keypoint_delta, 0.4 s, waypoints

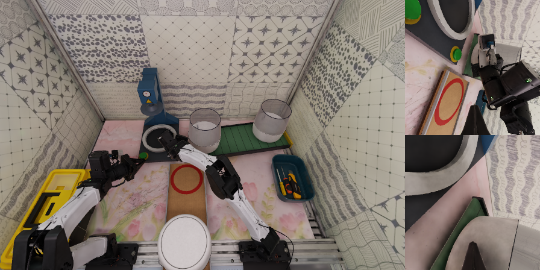R -86 809 620, 21 55 80, 24 -83 51, 0. L -261 723 436, 60 42 68, 28 -91 32, 0. Camera 889, 1 77 63, 100 -1 0

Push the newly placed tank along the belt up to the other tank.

R575495512504491505504490503 L493502480496500502503499496
